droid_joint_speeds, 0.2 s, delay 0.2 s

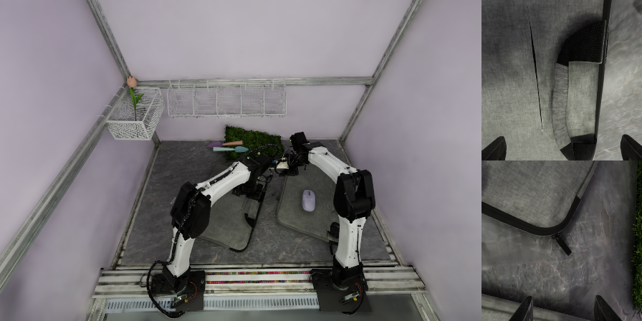R joints 16 119 99 -49 -20 -80, 454 -135 97, 24 40 -88, 96 7 29, 46. L joints -47 116 102 -70 -1 -22, 305 25 104, 7 -5 -100, -36 -93 2, 88. Camera -119 72 875, 64 -1 -77, -2 -100 0

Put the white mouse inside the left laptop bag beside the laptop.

[0.00, -0.34, -0.43, 0.21, 0.18, 0.69, 0.49, -0.01, 0.00, 0.00, 0.00, 0.00, -0.01, 0.04]
